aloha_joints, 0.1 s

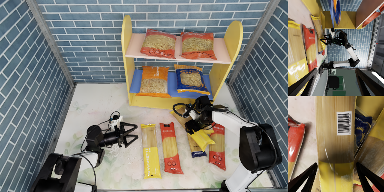R joints 10 99 64 -40 -5 -16, 349 -225 47, 23 13 -97, 45 -89 -1, 88. L joints -11 81 17 64 63 -91, 253 101 180, 27 -96 -1, 3 0 100, 92. Camera -114 59 882, 64 0 -77, -1 -100 -1
[-0.194, 1.409, 0.293, 1.114, 1.106, -1.595, 0.99, 0.180, 1.734, 1.117, -0.692, -0.081, -0.285, 0.96]

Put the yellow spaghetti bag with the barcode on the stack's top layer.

[-0.194, 1.409, 0.293, 1.114, 1.106, -1.594, 1.00, 0.187, 1.742, 1.084, -0.673, -0.062, -0.274, 0.78]
